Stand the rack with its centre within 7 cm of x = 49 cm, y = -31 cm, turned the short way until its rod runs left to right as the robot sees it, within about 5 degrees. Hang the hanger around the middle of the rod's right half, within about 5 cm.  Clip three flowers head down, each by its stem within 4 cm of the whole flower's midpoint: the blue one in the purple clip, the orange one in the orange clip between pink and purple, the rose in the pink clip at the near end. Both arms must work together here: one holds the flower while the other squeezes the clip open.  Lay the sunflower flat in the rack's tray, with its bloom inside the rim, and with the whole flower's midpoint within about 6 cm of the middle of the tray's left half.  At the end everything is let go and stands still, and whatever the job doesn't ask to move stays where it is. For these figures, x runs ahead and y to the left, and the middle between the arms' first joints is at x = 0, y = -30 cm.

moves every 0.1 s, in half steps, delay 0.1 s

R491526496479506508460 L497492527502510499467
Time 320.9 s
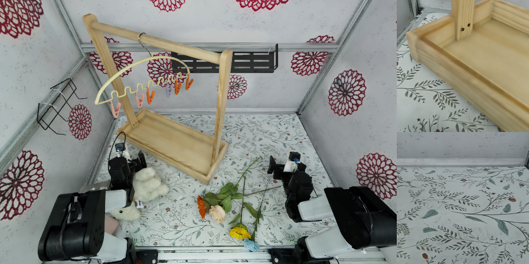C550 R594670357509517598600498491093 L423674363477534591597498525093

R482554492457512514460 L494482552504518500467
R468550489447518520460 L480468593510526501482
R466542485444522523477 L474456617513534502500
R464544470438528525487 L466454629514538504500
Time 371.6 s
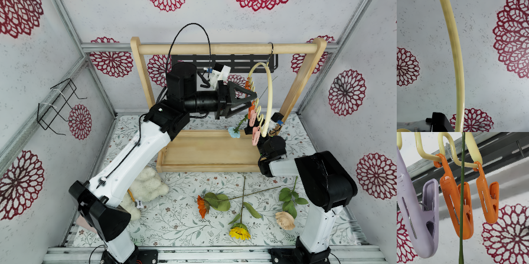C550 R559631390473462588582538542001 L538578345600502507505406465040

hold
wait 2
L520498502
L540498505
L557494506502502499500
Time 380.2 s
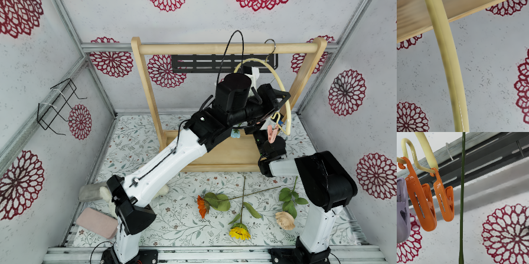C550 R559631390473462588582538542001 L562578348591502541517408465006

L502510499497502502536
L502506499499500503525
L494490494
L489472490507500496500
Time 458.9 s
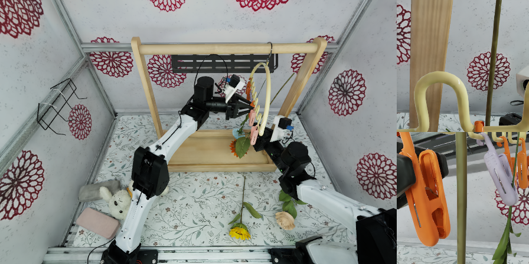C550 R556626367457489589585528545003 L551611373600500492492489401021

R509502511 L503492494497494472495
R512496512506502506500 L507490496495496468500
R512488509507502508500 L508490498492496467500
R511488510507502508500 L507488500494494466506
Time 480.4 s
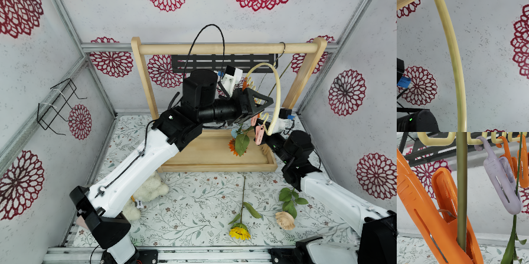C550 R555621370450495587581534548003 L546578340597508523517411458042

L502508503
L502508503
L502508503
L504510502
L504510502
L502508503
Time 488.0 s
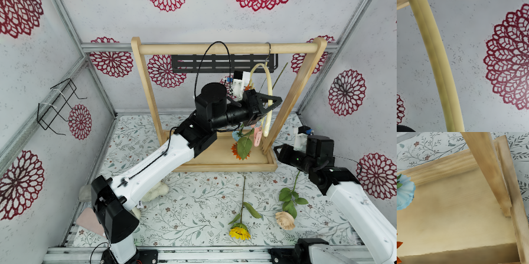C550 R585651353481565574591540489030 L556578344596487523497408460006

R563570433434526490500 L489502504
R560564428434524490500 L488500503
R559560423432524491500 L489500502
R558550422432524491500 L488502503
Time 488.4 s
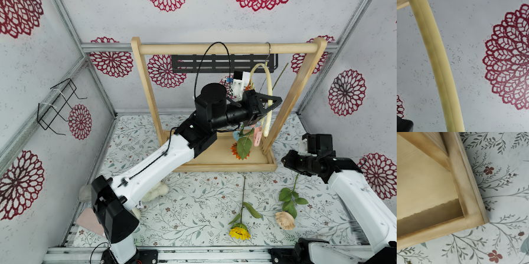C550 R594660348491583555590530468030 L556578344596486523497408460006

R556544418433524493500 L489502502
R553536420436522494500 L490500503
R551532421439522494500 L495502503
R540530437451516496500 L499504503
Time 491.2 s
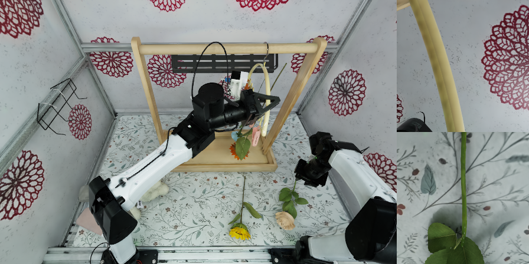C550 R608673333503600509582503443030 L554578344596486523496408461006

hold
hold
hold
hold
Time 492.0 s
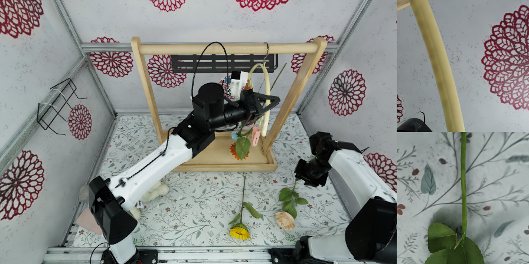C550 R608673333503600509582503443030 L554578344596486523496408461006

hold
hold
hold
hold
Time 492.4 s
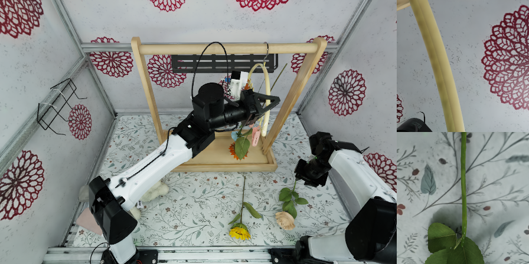C550 R608673333503600509582503443030 L554578344596486523496408461006

hold
hold
hold
hold
hold
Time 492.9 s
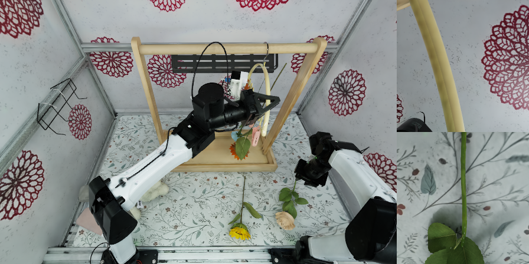C550 R608673333503600509582503443030 L554578344596486523496408461006

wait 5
L500500500500500500525
L500500500500500500525
L500498500500500500518
L498482497506500494500
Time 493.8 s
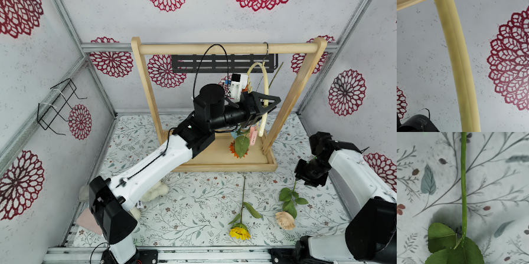C550 R608673333503600509582503443030 L554581345597490524499406465029

L498478497508500493500
L498478497508500493500
L497478495508500493500
L498480497506500494500
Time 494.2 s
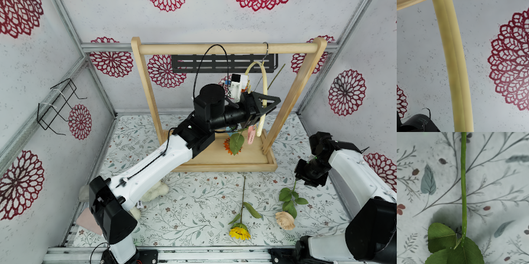C550 R608673333503600509582503443030 L554580344597489524498407464029

L478484494505502497500
L459488494505502497500
L436492494
L421492488
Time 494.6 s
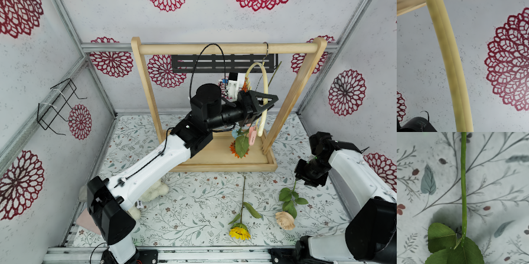C550 R608673333503600509582503443030 L550580346596487525498407463029

L415492485502504499500
L412500484501506502500
L415536482492502514500
L422570478484498528500
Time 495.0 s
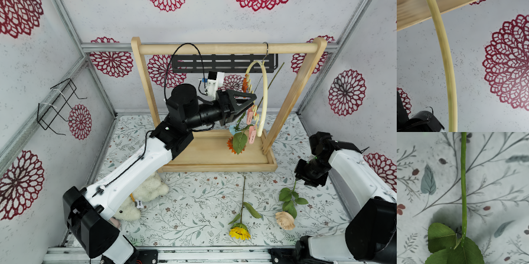C550 R608673333503600509582503443030 L535580346596487527498408462029

L438610462476496546500
L452642449473494560500
L468666438471496568500
L476684435471498573500
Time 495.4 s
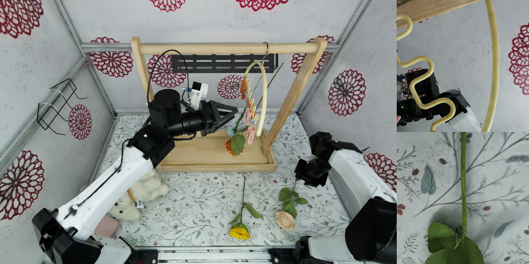C550 R608673333503600509582503443030 L525592340595509530519406470029

L492692435472500575500
L503694433475502575500
L513688432476504574500
L521684432481506574500
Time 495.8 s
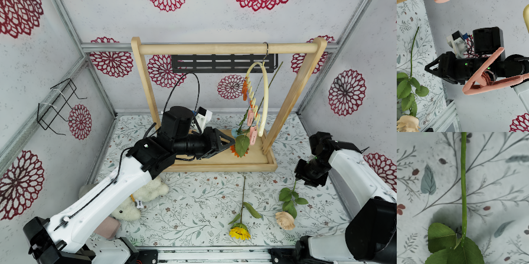C550 R608673333503600509582503443030 L527615328588542524547414480029

L525686436481506574500
L524692437482506576500
L516690433483506577500
L506682427487506580500
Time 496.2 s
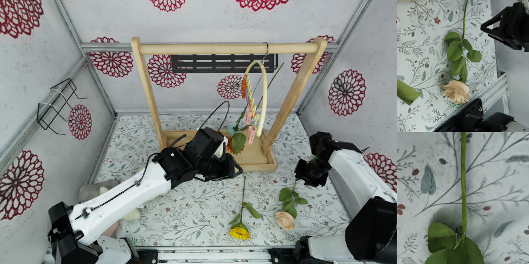C550 R608673333503600509582503443030 L535640317571569514570431482029

L499664431488508582500
L494644439489508583500
L495612464490508578500
L491592477489508576500
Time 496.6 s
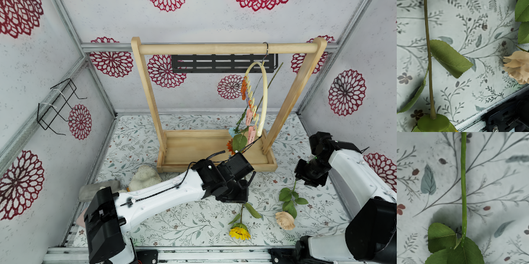C550 R608673333503600509582503443030 L542661306544590505588458479029

L487578494488506570500
L484570500486508566500
L478566501488506555500
L477564500490506546500
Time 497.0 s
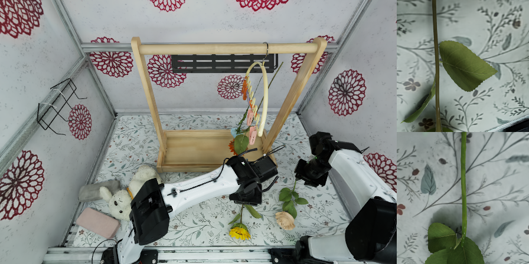C550 R608673333503600509582503443030 L549670310523597500595477478029

L464550491492504535500
L462532487493504527500
L462520487495504524500
L465518488496504521500
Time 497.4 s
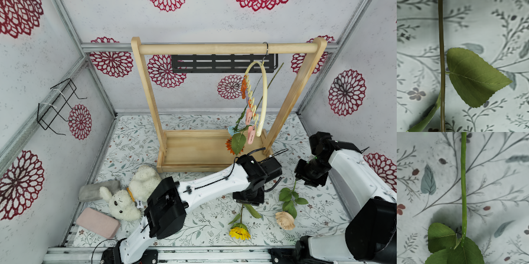C550 R608673333503600509582503443030 L548674310516599498596484477029

L470518488498502520500
L468520489498502520500
L472520488497502518500
L479516492496502514500
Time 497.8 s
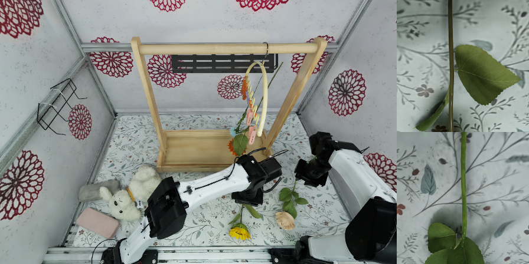C550 R608673333503600509582503443030 L546675309512599498597488477029

L487508494498502508500
L494500497
L499496498
L502496499
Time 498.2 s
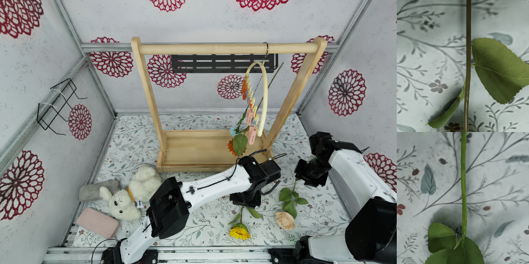C550 R608673333503600509582503443030 L544677308507600496597492476029

L503496501
L503496501
L503496501
L503496501
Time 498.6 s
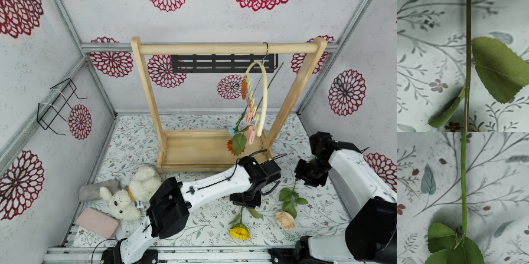C550 R608673333503600509582503443030 L544677308507600496597492476029

L503496501
L503496501
hold
hold
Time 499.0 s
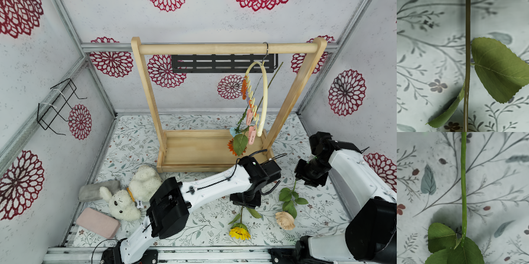C550 R608673333503600509582503443030 L544677308507600497597492476029

hold
hold
hold
hold
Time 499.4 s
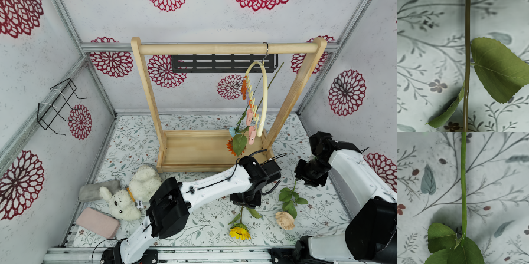C550 R608673333503600509582503443030 L544677308507600497597492476029

hold
hold
hold
hold
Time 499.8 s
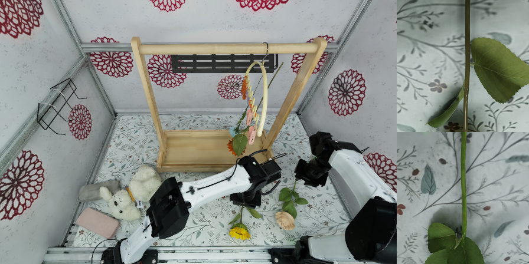C550 R608673333503600509582503443030 L544677308507600497597492476029

hold
hold
hold
hold
hold
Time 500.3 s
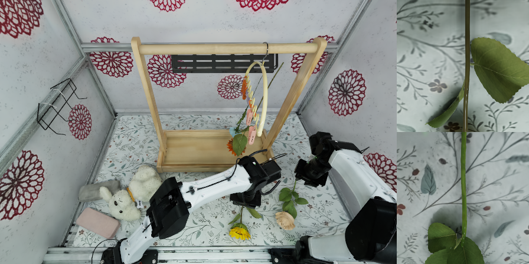C550 R608673333503600509582503443030 L544677308508600497597492476029

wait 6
R503530510503498498500 L508524502501502497500
R508558518506494499500 L515550505501504495500
R507578517506494499500 L513572502
R508580518503496498500 L506580499
R508574518 L509570499
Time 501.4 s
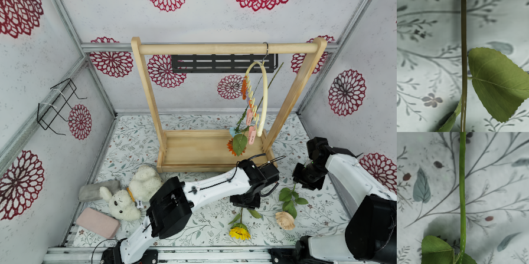C550 R608682333503599510583503444030 L545684309509600497596491475029

R508566518 L508564498500502500500
R507556512500496500500 L505558497
R506548506497496499500 L499560494497502506500
R505534504 L491554493495502507500
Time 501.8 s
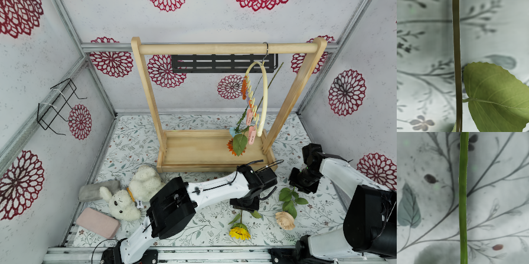C550 R608691334503599510583503444030 L547689309512599498596488475029

R501522502 L490546494496502509500
R501514502 L487540494496502509500
R503512501 L489538493496502509500
R501512497 L487538494496502509500
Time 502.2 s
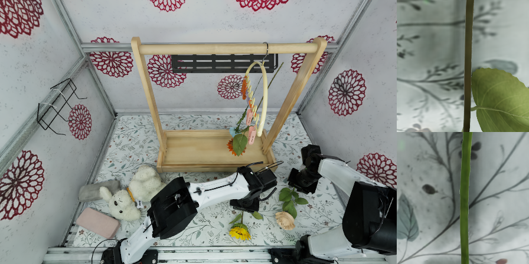C550 R609692335503599511583503444030 L547690309512599498596488474029

R500512496 L487538494496502509500
R500510496 L487534494496500509500
R501506497 L491522496497500506500
L496506498
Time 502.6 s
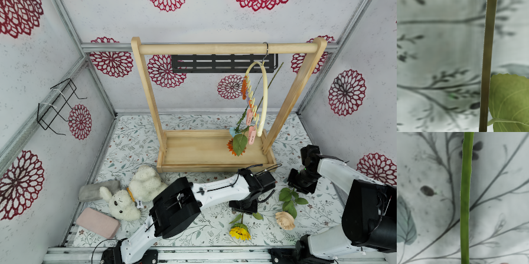C550 R608694334503600509584503445030 L546695308508600496596492474029

hold
hold
hold
R502500499500502500494 L499498498500500500470
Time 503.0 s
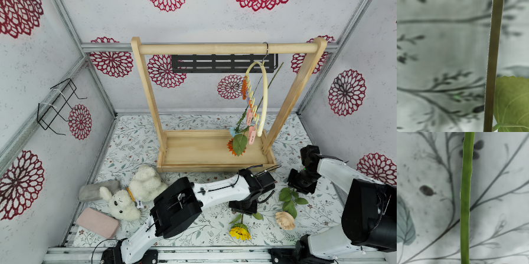C550 R608694334503600509584503445030 L546695308508600496596492474029

R502500499500500500494 L500498500500500500470
R502500499500500500489 L500498500500500500489
R502500499500500500489
R502500499500502500489
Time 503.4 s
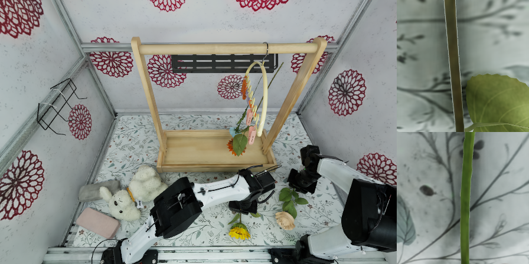C550 R608694334503600509584503445018 L546695308508600496596492474004

R502500499500502500492
R502500499500502500494
R500500500500502500495
hold
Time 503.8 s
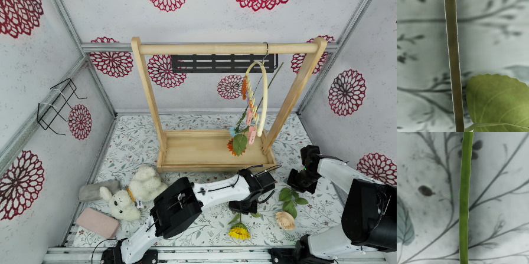C550 R609694334503600509584503445004 L546695308508600496596492474004

hold
hold
hold
R500500500500500500504
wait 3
R498482497 L482480490498500504497
R497466495 L466462478495500507497
R490444506509498499500 L430438467495498515497
R484424516520496498500 L401418458496494516497
R473412530535494496500 L385392477503484510497
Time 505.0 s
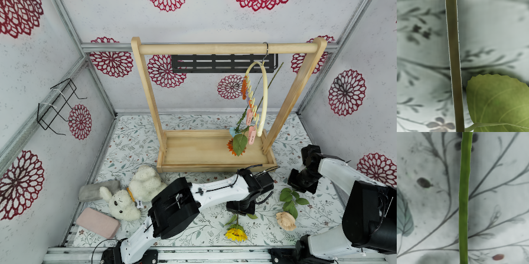C550 R608690334503599511583503445003 L538691304501600494597497474004

R463412536541490495500 L379378504512476505497
R455422538546488496500 L386378543522466499497
R453436535547488498500 L391384578531458498500
R453446530548488499500 L397404609537456499500
